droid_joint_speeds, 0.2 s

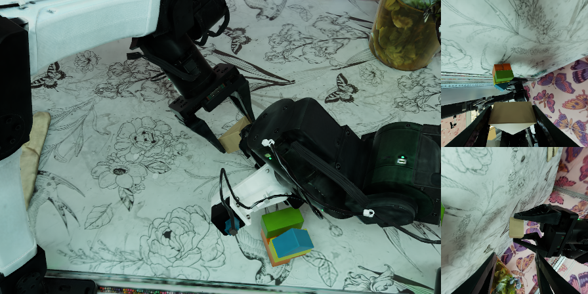R joints 73 68 52 -32 32 -81, 178 -26 196, 67 39 -64, 33 61 72, 57. L joints -34 107 86 -66 43 -73, 232 10 152, -35 -60 -72, 66 -70 26, 60. Camera -158 12 701, 55 3 -83, 6 -100 1

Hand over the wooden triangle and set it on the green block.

[-0.13, 0.10, -0.06, 0.22, -0.12, -0.10, 0.41, 0.00, 0.00, 0.00, 0.00, 0.00, 0.00, 0.80]
